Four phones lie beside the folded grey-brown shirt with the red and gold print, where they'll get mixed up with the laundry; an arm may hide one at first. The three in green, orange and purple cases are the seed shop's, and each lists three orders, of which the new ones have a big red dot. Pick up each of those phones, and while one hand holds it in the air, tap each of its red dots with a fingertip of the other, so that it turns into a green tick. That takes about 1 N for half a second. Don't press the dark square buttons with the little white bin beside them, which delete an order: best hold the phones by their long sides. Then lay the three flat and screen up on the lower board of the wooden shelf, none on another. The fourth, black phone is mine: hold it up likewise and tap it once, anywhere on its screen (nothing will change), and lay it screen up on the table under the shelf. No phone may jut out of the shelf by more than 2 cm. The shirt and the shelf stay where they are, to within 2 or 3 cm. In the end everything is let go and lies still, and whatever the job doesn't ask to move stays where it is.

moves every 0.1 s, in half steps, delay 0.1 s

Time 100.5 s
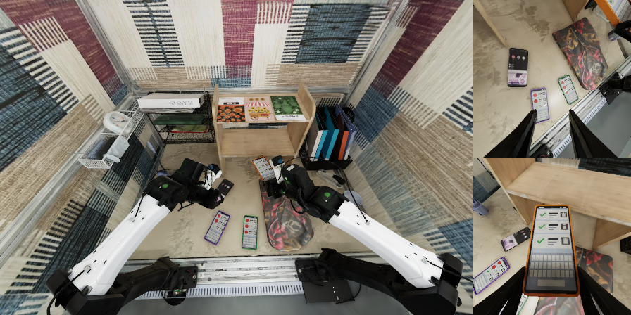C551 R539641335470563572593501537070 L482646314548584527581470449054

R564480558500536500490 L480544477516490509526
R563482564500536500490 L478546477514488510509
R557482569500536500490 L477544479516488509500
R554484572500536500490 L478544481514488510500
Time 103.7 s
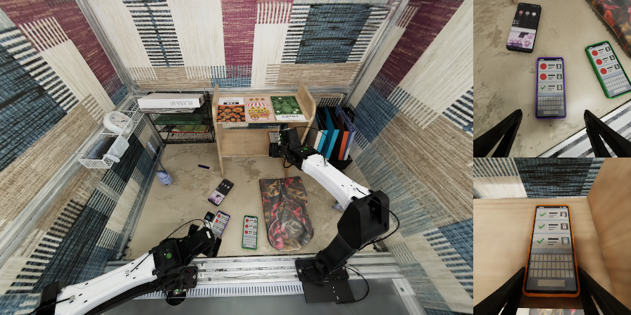C551 R554646383497564577600501502070 L473683291527581552590498457089

R499506498 L488510505503494503500
R501506498 L493506504
R501506498 L497500503
R499506498
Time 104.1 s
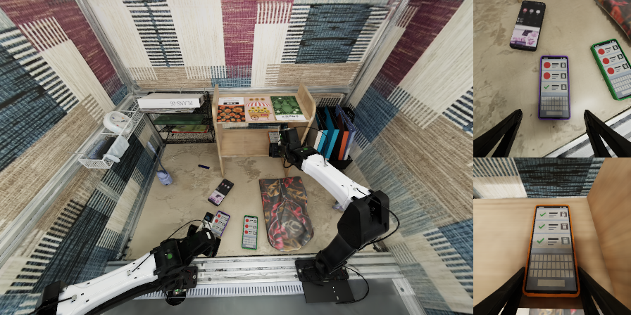C551 R554646383497564577600501502070 L471685291525581554591500459089

R499506498
R501504498
R501504498
R501504498
R501504498
R501504498
R501504498
R501504498
R501504498
R501504498
R501504498
R501504498
R501504498
R501504498
R501504498
R501500498 L501520496504502499500
R501494498 L502538494507502498500
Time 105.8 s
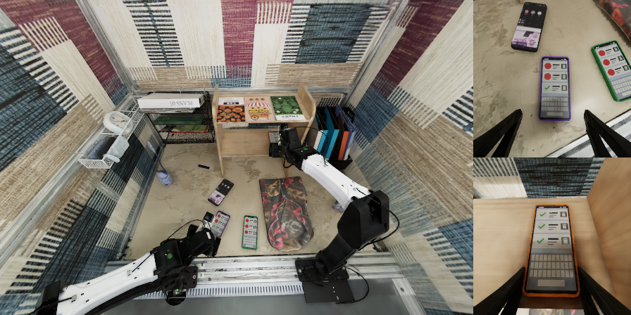C551 R554646383497564577600501502070 L471685291525580554591500459089

R501494498 L500554492509502496500
R501494498 L501554496514500496500
R501492498 L507534504513498491500
R501492498 L510522509511496491500
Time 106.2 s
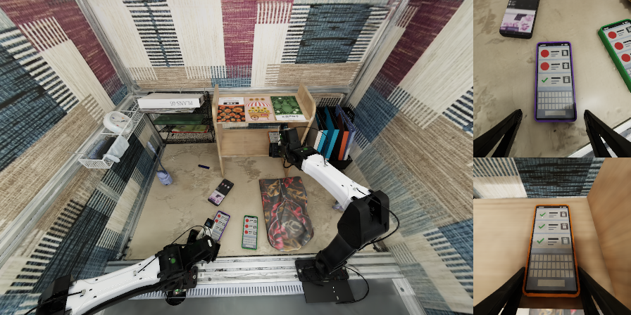C551 R554646383497564577600501502070 L470695288525580554590502456089

R501492498498500499514 L511510514509494490500
R501492498 L509510513508494494500
R500488500500500500510 L504512509505496497500
R499482502 L502512507505496497500
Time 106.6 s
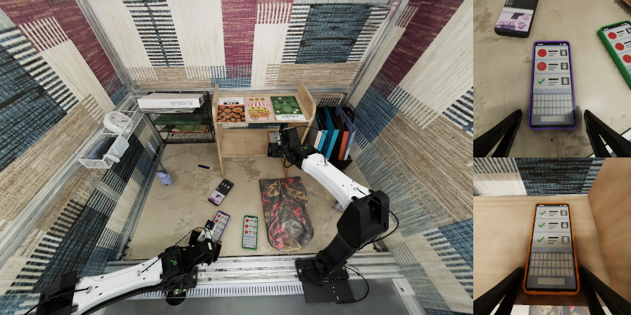C551 R554646382497566575600501503082 L471697289527577557590500457089

R499474489 L500510506
R499468475506502502500 L498512506
R501464446506502502500 L498512506
R504458422508502502500 L499512504
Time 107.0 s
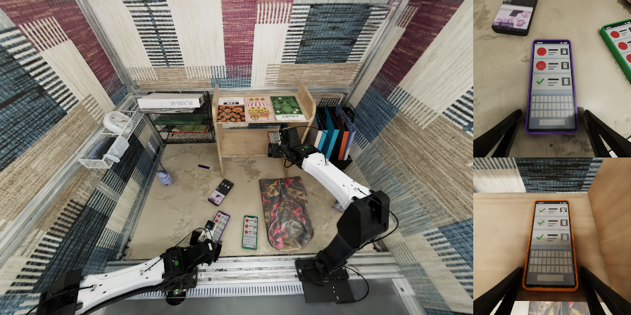C551 R554646380498568574600500503082 L472699290528576558591499458089

R504458422510502503500 L497512503
R500458421508498502500 L496512501
R500466421505494504500 L492512498
R502480436 L492512498
